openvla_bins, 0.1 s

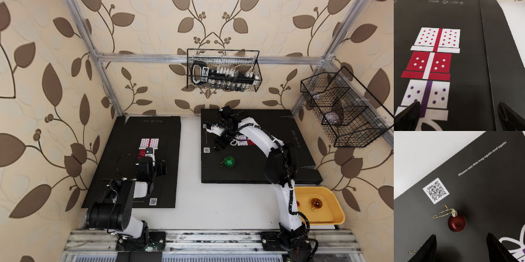R 125 68 957, -25 49 84, 57 -62 53, 60. L -225 170 950, -3 -26 96, 100 -5 2, 93. Camera 885, 1 -64 -77

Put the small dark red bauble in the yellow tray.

128 129 130 128 128 128 161 128 128 128 128 128 128 255
